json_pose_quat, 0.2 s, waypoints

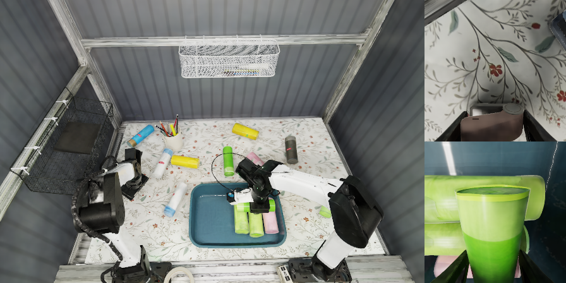R 220 -111 71, 1 1 -100, 100 -2 1, 59. L 326 399 24, 16 29 -94, 87 -49 0, 62. Camera -123 50 893, 63 0 -78, -2 -100 -2
{"right": {"position": [0.220, -0.111, 0.071], "rotation": [0.002, 0.713, 0.701, 0.007], "gripper": 0.059}, "left": {"position": [0.326, 0.399, 0.024], "rotation": [0.088, -0.851, -0.497, -0.146], "gripper": 0.062}}

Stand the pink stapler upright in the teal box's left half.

{"right": {"position": [0.220, -0.112, 0.070], "rotation": [0.002, 0.713, 0.701, 0.005], "gripper": 0.060}, "left": {"position": [0.328, 0.397, 0.074], "rotation": [0.083, -0.852, -0.494, -0.151], "gripper": 0.050}}
